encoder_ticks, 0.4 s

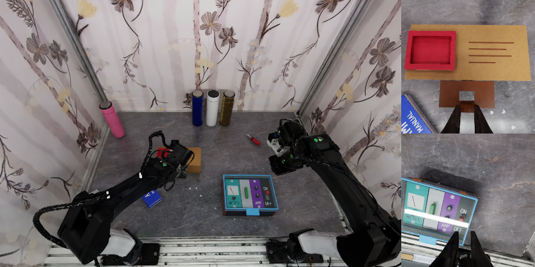R joints 14 76 77 -77 0 -1, 250 -240 210, 23 6 -97, 26 -97 0, 16. L joints -35 81 55 -36 -18 -31, 304 150 119, 55 -1 -84, -2 -100 -1, 18. Camera -116 62 882, 62 -2 -78, -1 -100 1
2202,2907,2923,1174,2045,2037,16,1647,2975,2672,1642,1845,1695,18

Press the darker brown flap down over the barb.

2202,2907,2923,1174,2045,2037,16,1650,2993,2643,1689,1847,1699,16
